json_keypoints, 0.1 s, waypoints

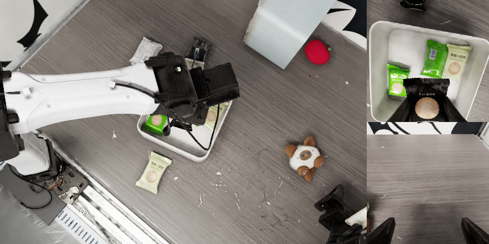R 378 -308 52, 87 -5 -49, -5 -100 2, 85. L 306 124 103, 20 7 -98, 38 -92 1, 37. Camera 145 5 763, 19 15 -97, 62 -79 0
{"right": {"points": [273.7, -301.7, 110.9, 380.8, -255.2, 51.3, 375.8, -360.4, 53.5]}, "left": {"points": [281.4, 114.6, 219.8, 316.7, 97.2, 102.9, 294.8, 150.0, 102.4]}}

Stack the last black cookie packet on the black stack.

{"right": {"points": [273.8, -301.6, 111.0, 380.9, -255.2, 51.4, 375.9, -360.4, 53.6]}, "left": {"points": [302.3, 131.1, 236.2, 333.8, 113.5, 118.4, 314.8, 165.8, 118.7]}}
